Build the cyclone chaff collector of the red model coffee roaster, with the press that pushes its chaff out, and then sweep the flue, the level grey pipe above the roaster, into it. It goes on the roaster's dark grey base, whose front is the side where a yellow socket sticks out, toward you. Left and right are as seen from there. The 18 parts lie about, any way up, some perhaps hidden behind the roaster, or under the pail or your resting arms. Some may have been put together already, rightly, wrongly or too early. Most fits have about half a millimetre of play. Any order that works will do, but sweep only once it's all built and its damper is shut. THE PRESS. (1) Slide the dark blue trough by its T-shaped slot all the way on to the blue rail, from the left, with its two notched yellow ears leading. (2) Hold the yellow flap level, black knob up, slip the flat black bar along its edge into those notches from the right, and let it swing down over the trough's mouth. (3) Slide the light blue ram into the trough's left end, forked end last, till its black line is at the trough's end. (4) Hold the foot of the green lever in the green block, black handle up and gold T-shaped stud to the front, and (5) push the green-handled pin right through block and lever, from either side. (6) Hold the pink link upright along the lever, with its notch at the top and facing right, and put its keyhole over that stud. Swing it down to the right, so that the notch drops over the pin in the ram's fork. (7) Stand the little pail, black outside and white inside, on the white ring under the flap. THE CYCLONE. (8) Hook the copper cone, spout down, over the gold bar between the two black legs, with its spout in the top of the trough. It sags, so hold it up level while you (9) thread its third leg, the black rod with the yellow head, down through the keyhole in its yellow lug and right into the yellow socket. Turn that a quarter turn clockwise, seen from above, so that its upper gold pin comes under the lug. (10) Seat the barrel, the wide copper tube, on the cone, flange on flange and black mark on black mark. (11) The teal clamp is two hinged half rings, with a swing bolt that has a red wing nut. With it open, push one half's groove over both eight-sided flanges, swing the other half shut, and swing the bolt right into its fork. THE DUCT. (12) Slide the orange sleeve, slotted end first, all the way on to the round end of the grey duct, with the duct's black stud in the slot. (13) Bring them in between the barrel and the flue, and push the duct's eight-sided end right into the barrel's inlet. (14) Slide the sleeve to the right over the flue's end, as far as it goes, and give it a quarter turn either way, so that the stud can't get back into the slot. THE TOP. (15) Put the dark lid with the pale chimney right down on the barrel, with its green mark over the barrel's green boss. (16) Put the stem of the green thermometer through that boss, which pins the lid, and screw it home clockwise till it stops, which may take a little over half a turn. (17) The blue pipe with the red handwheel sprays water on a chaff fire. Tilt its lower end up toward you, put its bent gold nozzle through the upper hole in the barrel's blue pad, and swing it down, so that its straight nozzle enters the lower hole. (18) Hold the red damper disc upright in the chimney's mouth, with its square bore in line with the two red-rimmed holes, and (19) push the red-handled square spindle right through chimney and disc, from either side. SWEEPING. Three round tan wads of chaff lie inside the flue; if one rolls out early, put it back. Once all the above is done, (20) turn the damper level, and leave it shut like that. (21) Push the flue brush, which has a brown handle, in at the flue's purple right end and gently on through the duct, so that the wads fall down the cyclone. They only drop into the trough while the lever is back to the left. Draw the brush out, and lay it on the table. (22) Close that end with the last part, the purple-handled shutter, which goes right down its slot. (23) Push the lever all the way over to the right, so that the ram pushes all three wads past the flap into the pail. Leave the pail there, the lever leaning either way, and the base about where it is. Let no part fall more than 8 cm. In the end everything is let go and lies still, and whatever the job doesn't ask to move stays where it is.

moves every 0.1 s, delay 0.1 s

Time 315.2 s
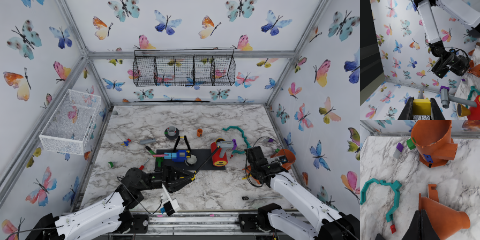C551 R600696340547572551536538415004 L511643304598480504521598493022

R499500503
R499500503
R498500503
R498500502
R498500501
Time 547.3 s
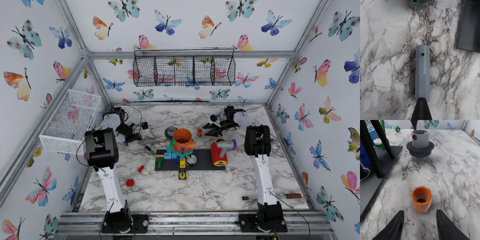C551 R535711399409540490490501599050 L441710384549587510520500402000

R493503499499497498500
R494511496497497498500
R494518493495497498500
R494520496496497498500
R494518499498497498500
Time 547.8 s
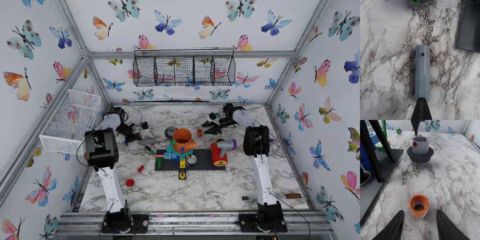C551 R533707400409540489487499599050 L441710384549587510520500402000

R493516501500497498500
R493516500501498498500
R493517498
R493518497
R494516498
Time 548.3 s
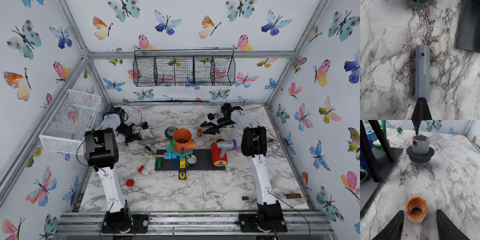C551 R531709401409540488485496599050 L441710384549587510520500402000

R494515498
R494513498498500498500
R494513497497500498500
R493511498498500498500
R493510498
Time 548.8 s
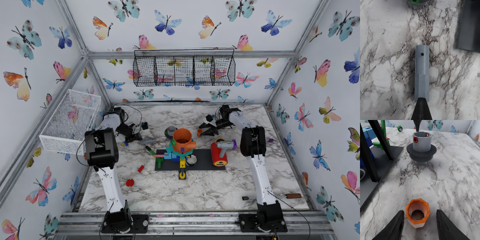C551 R529711400409540487485497599050 L441710384549587510520500402000

R493510497498500498500
R494508497497500498500
R495504499
R497503499
R498503500
